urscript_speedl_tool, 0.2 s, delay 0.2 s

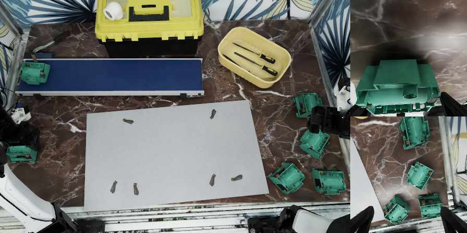R 411 693 262, 5 97 23, 98 0 -19, 93. L -474 835 244, 6 95 -32, 100 -5 4, 93. Camera 871, 0 92 39, 100 0 0

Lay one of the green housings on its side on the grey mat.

speedl(in_tool([0.000, 0.000, 0.000, 0.00, 0.00, 0.00]), a=5) # right
rq_move(0) # right
speedl(in_tool([-0.005, 0.003, 0.015, -0.01, -0.01, 0.00]), a=5) # left
rq_move(13) # left
